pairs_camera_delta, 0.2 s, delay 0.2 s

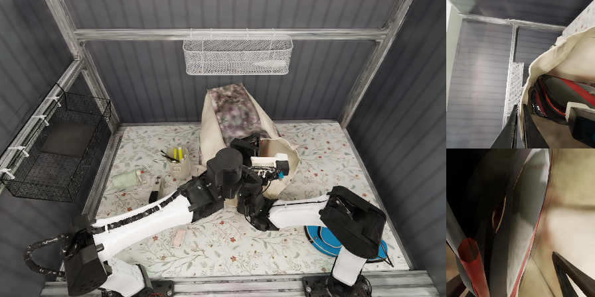R 90 46 838, 12 -72 69, 99 12 -4, 94. L 91 -29 656, 47 -67 58, 10 69 72, 7. Camera 865, 0 -64 -77

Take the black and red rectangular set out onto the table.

R: position x=+25 y=+0 z=-3 rotation rx=-1.1 ry=+1.4 rz=+2.2 | L: grip=-7
